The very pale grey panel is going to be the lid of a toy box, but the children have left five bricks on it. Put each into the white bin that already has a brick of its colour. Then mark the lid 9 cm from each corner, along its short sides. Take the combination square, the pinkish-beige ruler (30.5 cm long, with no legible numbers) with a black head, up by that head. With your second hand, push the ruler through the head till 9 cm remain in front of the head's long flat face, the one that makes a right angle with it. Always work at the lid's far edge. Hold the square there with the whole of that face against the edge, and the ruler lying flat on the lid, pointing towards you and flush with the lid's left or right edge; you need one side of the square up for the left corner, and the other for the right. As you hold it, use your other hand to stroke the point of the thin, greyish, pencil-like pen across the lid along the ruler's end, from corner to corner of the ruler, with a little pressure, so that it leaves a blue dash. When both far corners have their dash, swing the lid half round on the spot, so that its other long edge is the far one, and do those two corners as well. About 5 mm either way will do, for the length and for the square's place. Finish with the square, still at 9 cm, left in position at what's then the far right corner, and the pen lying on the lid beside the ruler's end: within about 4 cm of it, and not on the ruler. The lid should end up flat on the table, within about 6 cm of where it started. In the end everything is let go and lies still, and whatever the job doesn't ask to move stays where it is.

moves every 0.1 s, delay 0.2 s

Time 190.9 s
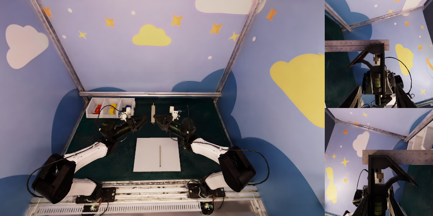C549 R493652366412488546500597525028 L482653364587488548502404473051

hold
hold
hold
hold
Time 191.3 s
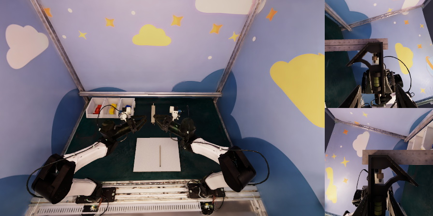C549 R493652366412488546500597525028 L482652364587488548501404472051

L500503501
L500503501
L500503501
L506504501
L511504502498500500500
L511504502
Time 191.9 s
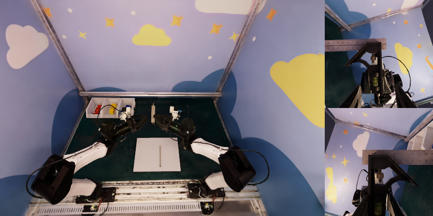C549 R493652366412488546500597525028 L482652364587487547501404472051

L511506505
L509509508497498500500
L509510508497498501500
L509508507
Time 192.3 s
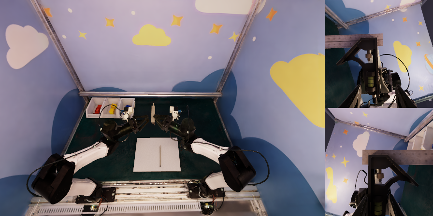C549 R493652366412488546500597525028 L486651363588487545500404472051

L509506507
L510507507
L507510507498498501500
L504510507498498501500
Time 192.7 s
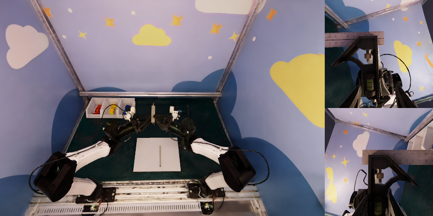C549 R493652366412488546500597525028 L489650363588487545500404471051

L501509507498498501500
L501508506
L501508506
L501508506
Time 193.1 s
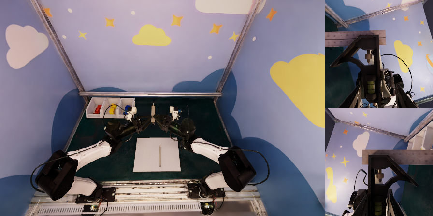C549 R493652366412488546500597525028 L490651363588487545500404472051

L501506505
L500503503
hold
hold
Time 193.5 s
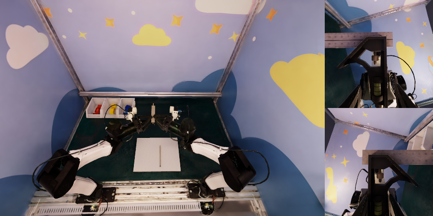C549 R493652366412488546500597525028 L490653364588489547502404474051

hold
hold
L500498499500500499460
L500498499500500499460
L500499500500500499466
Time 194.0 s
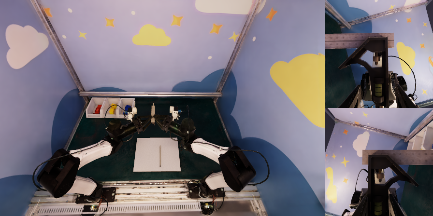C549 R493652366412488546500597525028 L490653365588489547502403474042

L500499500500500500474
L500500500500500500474
L500499500500500500474
hold
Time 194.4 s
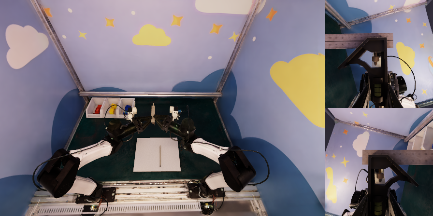C549 R493652366412488547500597525028 L490653365588489547501404474026

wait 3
R500500500500500501527
R500500500500500501527
R500500500500500500523
R499508502497501499500 L500496498
R499508502497501499500 L500496498
R500508502497501499500 L500496498
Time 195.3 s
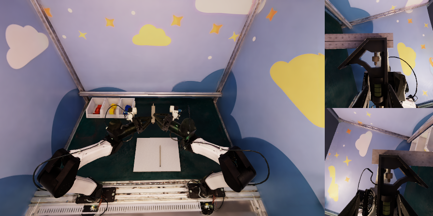C549 R493650366412485546498596528054 L490654365587490548502403475026

R500507502497501499500 L500496498
R499507502497501499500 L500496498
R514507503497500499500 L500496498
R528507503497500499500 L500496498
R539509501498500498500 L500497498
R546510500499501497500 L498496500
R527527491501499489490 L495486499504500502490
R507553487499497481490 L493473496508501505490
R493568487500498475494 L489477493511503512490
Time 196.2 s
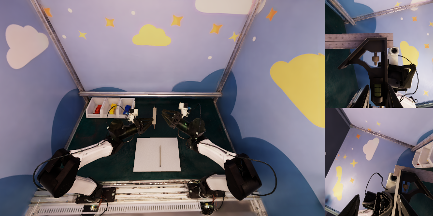C549 R508641366416475548497591541050 L491657364589495546505402480026

R488574488501500472500 L487479489514505516490
R486575488502501470500 L486489486515507520490
R487575488502503470500 L488498485515509523490
R489575490503505469500 L489503484514510524490
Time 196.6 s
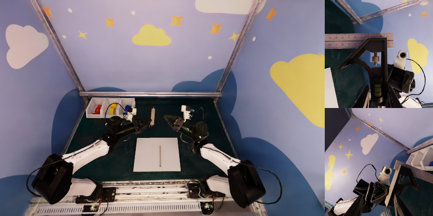C549 R507646361413481546509584553044 L488658363589506545517404479026

R491577491503506469500 L489504483514510524490
R492578492503507468500 L488503482514511524490
R493579491503507468500 L488502482515511524490
R493579490503507468500 L488502483515512524490
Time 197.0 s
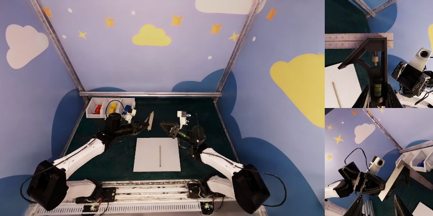C549 R503654355412490547529568568044 L483666360587530539542414472026

R495578490504507468500 L487503484515511524490
R496578490505507467500 L486505485514511525490
R497577489506508467500 L485506486514510525490
R497577488506508466500 L486506485513510525490
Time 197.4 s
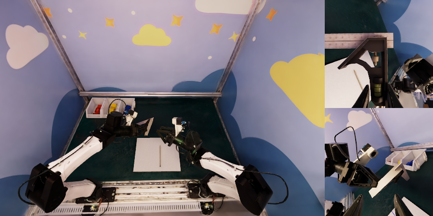C549 R499663351414498552544549575044 L479672356580549534559429462026

R498576488507508466500 L486508486513510525490
R498574491508508466500 L487508486512511525490
R496575493508508465500 L486508487511510525490
R492570501506507469500 L485509489511509525490
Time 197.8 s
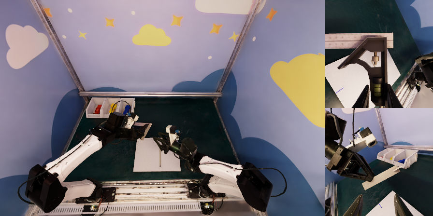C549 R496671345418505557556525579044 L475678352567567532572450452026

R490562506504507473500 L485510490511509526490
R490551512501505479500 L485511491510508525490
R490538512499503484500 L485509493508506523490
R491529511498502488500 L486506496507505519490
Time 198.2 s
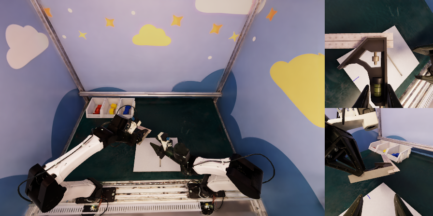C549 R492681346423514562563507577044 L472683348554578531577470443026

R493531508496501489500 L488504499506503516490
R495536505494500488500 L490503500505502513490
R496539503493499488500 L492503500504502511490
R497538503492499488500 L493504500504501510490
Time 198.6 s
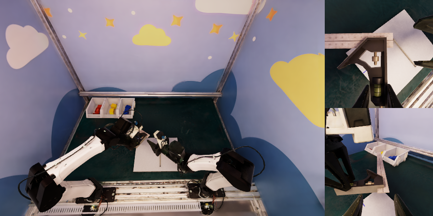C549 R487680350425512565566502576044 L468687345540585533577488437026

R497539503492499488500 L493505499503501510490
R496539503492499488500 L492507499503501510490
R498541500492499487500 L492506499501500509490
R500541499491498487500 L492506499500499507490
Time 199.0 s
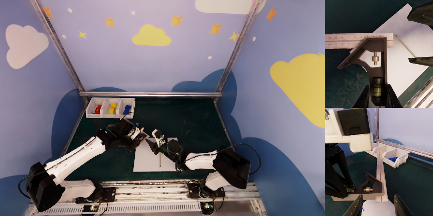C549 R485680351425511565565502576044 L468687345536586535576494435026

R503541498491499488500 L493505499500499506490
R503541498491499488500 L494504499500499505490
R503542497491498487500 L494503499500499504490
R503542497491498487500 L494503499499499504490
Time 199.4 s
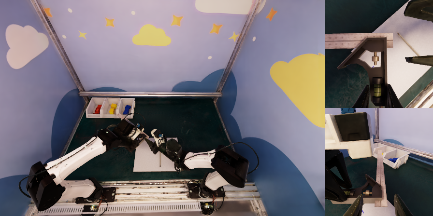C549 R484679352425511565565501576044 L468688345534587535575498434026

R503540497491499488500 L495503499499499503490
R504534496492499490500 L496503499
R504527496494499492500 L498501500
R504519497496499494500
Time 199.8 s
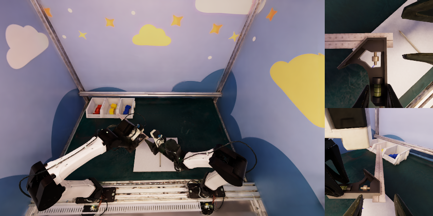C549 R484684352425516565565500576044 L467689344531588535575499434026

R502512498497500496500
R501506499
hold
hold
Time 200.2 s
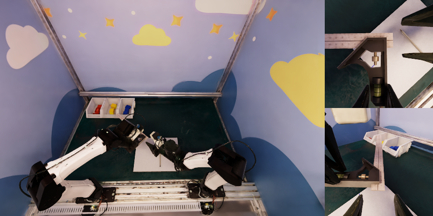C549 R485690351426524563565500576044 L466689344531589535576500435026

hold
R499498499
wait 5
R501498501
R497499504500500501492
R494500505500500501492
R491500506500500501495
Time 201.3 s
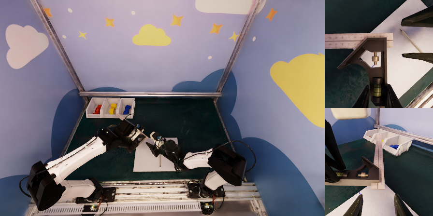C549 R485690351426524563565500576041 L466689344530589535576500435026

R491494505
R490488507502500504500
R489487507502500504500
R488490508501500504500
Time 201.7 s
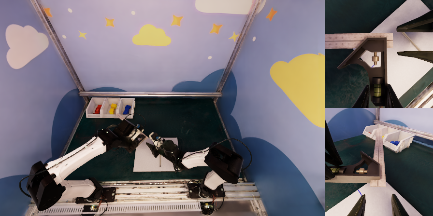C549 R484693352427528562565499576037 L466689344530589535576500435026

R488490507501500504500
R491490506501500504500
R493489504502500504500
R495488503502500504500
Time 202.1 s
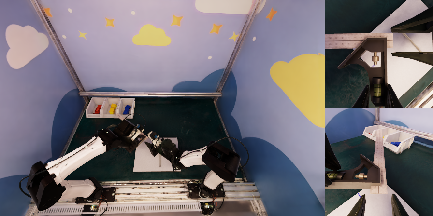C549 R482694353427528562565500576037 L466689344530589535576500435026

R495489503502500503500
R495489503502500503500
R495489503502500503500
R496491503502500503500
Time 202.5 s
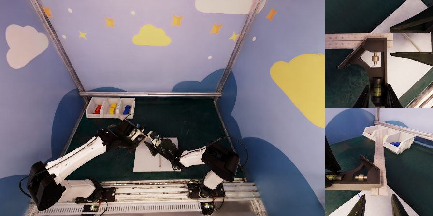C549 R482693354427527563565500576037 L466689344530589535576500435026

R498494502
R499498501
hold
hold
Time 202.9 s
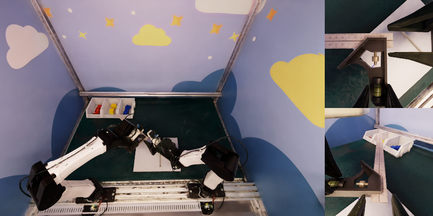C549 R481691354426524563565501576037 L466689344530589535576500435026

hold
R500500500500500500463
R500500500500500500463
R500500499500500500477
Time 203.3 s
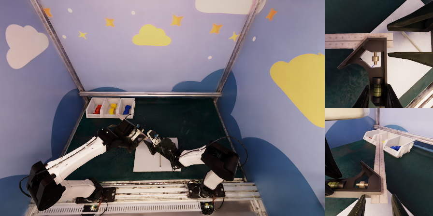C549 R481691354427524563565501576023 L466689344530589535576500435026

R499500499500500500477
R500500499500500500477
R504500497
R508500494
R512500491
R515500488
R517500486
R516500486
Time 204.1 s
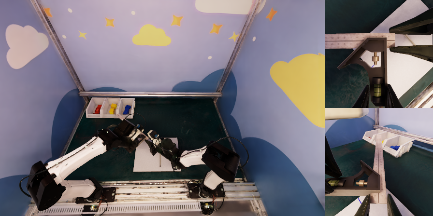C549 R482691354426524563565501576023 L466689344530589535576500435026

R516500486
R516500486
R516500486
R516500486
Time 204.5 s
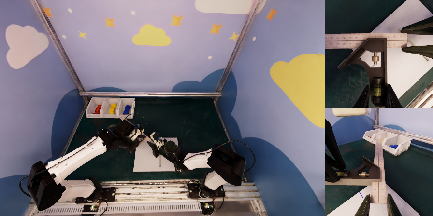C549 R487691350427523564566501575023 L467689344531588535575500434026

R515501486
R515501486
R514501487
R513501488
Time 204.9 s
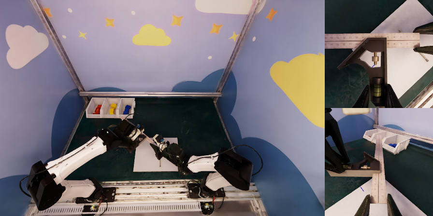C549 R491690347427524564566500575023 L467689344531588535575500434026

R511501489
R510501490
R510501490
R510501490 L498501499
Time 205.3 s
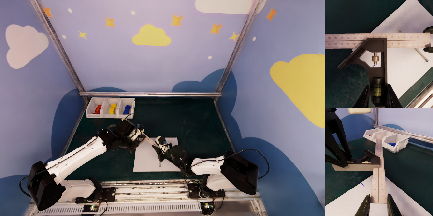C549 R493690345427524564566500575023 L467689344532588535575499434026

R509501491 L498501500
R506501493 L498501500
R504501495 L498501500
R504501496 L498501500
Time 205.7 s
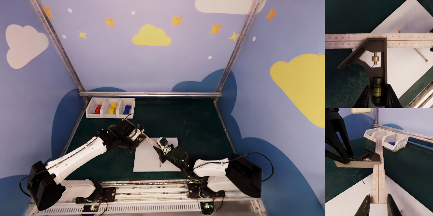C549 R495690343427524564566500575023 L467689344532588535575499434026

R504501496 L498501500
R503501496 L498501500
R503501497
R501501498
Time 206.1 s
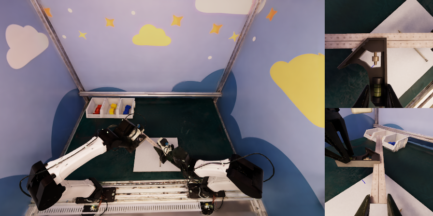C549 R496690342427524564566500575023 L467689344532588535575499434026

hold
hold
hold
hold
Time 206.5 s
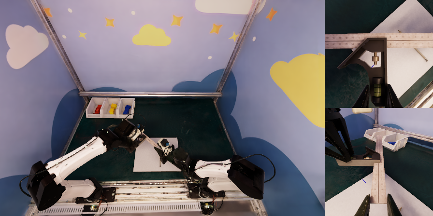C549 R496690342427524564566501575023 L467689344532588535575499434026

R502500498
R503500497
R503500498
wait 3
R500500500500499499521
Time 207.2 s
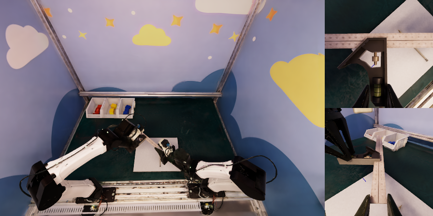C549 R497690341427524564566501575024 L467689344532588535575499434026

R500500500500499499521
R500500500500500499519
R500503500 L503499500
R500504501 L506498499
R500504501 L507498500
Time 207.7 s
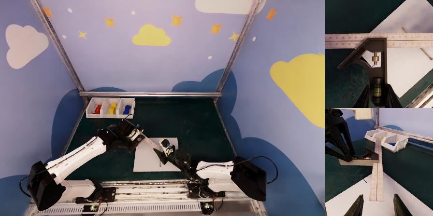C549 R497689341426523564565501576043 L465689344528589535576502435026

R506502495 L506498500
R513501490 L506498500
R520501484 L506498500
R523503482 L505498500
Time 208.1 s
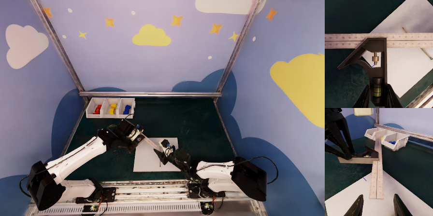C549 R498690340426524563565501576043 L465689344528589535576502435026

R516513489495507496491 L504498501
R509522497491514494491 L502499502
R505527504488520492494
R505525509487525493500
